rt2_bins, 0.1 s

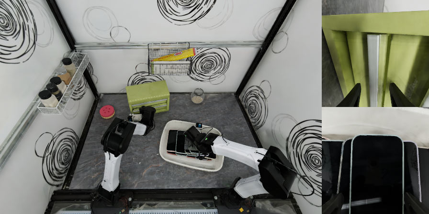R 266 -147 76, 49 -7 -87, -13 -99 1, 93. L 527 169 73, 90 22 -38, 36 10 93, 42. Camera -126 64 887, 64 -1 -77, -2 -100 0

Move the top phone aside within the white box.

0 128 128 128 128 128 128 1 128 128 128 128 128 128 145
